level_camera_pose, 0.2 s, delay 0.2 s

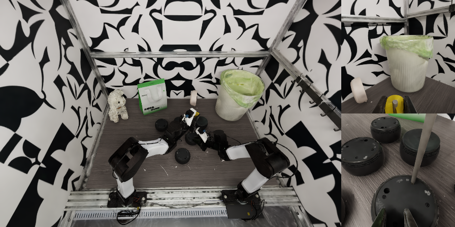R 181 842 465, -70 48 53, 61 0 79, 22. L 159 631 501, 70 -12 70, 71 6 -70, 22. Camera 898, 2 78 63, 100 -2 0
R545711366430548553561500579022 L540658375570488570571506430022

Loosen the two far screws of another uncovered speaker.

R547714364432553551562503579022 L541664377570497571571502430000
